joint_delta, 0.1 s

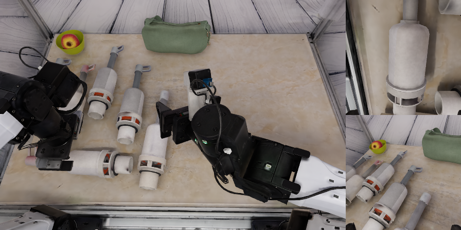R joints 62 72 53 -5 29 25, 261 -2 268, 81 46 -35, 41 -88 -22, 85. L joints -16 74 68 -86 -4 -107, 184 263 173, 0 7 -100, 100 1 0, 85. Camera 5 1 695, 47 2 -88, 1 -100 -1

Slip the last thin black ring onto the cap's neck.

R500500500500500500501 L495502511490502500501
